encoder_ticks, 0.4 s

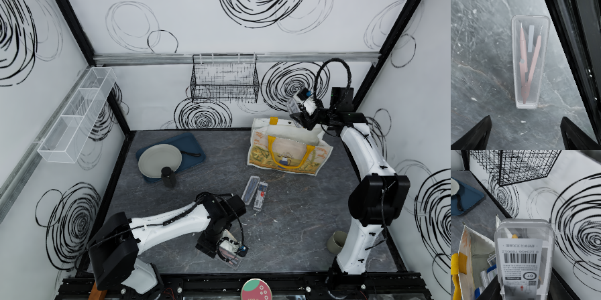R joints -2 113 111 -32 -37 -41, 545 -221 306, 69 57 -44, 71 -64 29, 42. L joints -58 86 59 -63 -1 63, 132 96 86, 0 1 -100, -86 50 1, 76. Camera -129 60 892, 64 -1 -77, -2 -100 0
2020,3331,3315,1680,1632,1585,42,1386,3029,2720,1326,2040,2766,76

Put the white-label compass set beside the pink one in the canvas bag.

2020,3331,3313,1677,1632,1585,77,1386,3029,2720,1326,2041,2766,77
